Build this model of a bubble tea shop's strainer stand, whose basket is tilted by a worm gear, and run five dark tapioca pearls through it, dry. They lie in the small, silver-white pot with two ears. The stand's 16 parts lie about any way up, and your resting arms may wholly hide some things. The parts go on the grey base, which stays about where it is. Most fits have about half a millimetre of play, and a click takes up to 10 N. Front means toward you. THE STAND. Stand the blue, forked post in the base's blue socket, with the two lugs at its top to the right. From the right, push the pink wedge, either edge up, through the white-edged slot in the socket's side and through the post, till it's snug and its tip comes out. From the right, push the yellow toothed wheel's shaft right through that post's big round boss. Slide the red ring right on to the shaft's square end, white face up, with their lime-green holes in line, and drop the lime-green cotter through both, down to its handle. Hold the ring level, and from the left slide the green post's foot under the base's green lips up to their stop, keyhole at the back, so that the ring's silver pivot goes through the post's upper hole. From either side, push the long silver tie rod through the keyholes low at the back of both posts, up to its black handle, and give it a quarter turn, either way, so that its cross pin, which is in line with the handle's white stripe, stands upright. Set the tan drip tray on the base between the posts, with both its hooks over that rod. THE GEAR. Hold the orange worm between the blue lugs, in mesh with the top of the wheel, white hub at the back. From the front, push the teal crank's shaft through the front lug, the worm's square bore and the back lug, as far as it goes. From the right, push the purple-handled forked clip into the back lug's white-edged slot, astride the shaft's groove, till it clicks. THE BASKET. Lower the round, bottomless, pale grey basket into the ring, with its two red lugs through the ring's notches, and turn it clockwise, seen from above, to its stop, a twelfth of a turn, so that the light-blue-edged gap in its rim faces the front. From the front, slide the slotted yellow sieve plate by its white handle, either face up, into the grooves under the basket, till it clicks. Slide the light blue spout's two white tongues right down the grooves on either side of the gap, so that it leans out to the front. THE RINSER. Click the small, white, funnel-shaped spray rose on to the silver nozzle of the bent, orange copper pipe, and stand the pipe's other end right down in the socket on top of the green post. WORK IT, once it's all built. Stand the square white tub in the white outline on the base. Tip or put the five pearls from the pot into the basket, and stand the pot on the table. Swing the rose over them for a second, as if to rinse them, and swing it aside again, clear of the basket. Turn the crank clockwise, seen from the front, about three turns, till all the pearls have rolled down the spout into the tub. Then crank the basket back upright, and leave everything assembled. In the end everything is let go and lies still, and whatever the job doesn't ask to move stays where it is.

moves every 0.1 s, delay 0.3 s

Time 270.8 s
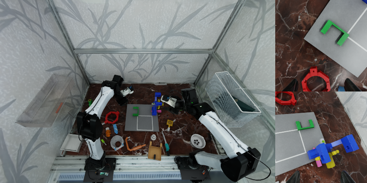C550 R549658354442564550539467586057 L475677372524595521558504418062

R494477466483504512500 L467508492503501500500
R495478467484503512500 L469509490
R495479469484503511500 L469510487503501499500
R495480470483503511500 L470511486503501499500
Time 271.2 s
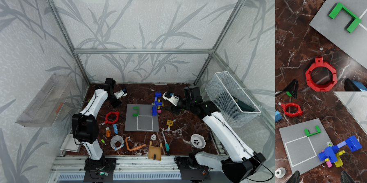C550 R548650349438564546547483587057 L463683370522595521560504420062

R494482471483503510500 L472510485503501499500
R494484473483503510500 L473511484503501500500
R493486475482503510500 L473512482503501499500
R493489477483503509500 L475512481502500499500
